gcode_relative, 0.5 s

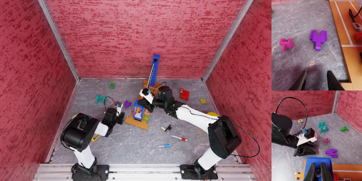R 347 28 204, 31 87 -39, 94 -34 1, 8. L 370 160 34, 78 -32 -54, -38 -93 1, 35. Camera -127 61 893, 64 -1 -77, 0 -100 1

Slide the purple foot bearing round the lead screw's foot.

T1 G91 G1 X0.6 Y0.0 Z0.4 A0.0 B0.0 C0.0 S0.0
T2 G91 G1 X10.0 Y-6.5 Z-7.4 A0.0 B0.1 C-0.2 S36.5
